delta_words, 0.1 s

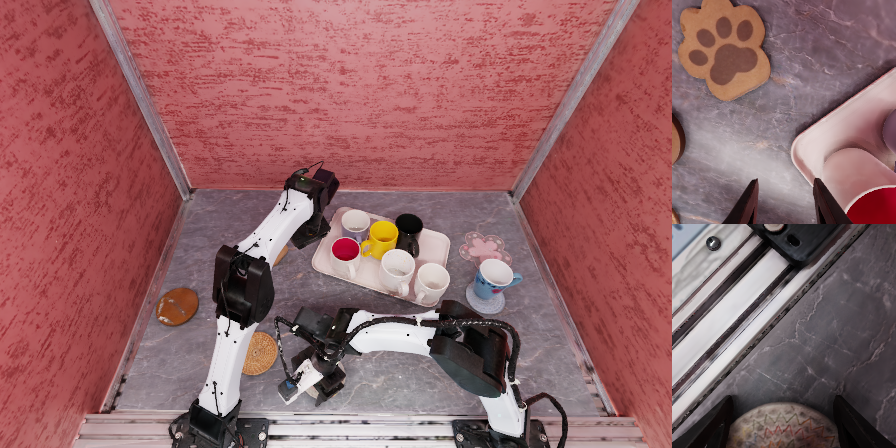R -56 868 216, -38 86 -35, -68 0 74, 74. L -77 760 562, -14 97 20, 84 2 54, 41. Camera 883, 1 77 63, 100 -1 0

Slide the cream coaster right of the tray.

R right 11 down 1 away 53 cw 23 open 1 L right 50 up 21 near 6 tipaway 13 cw 2 tipleft 6 close 1
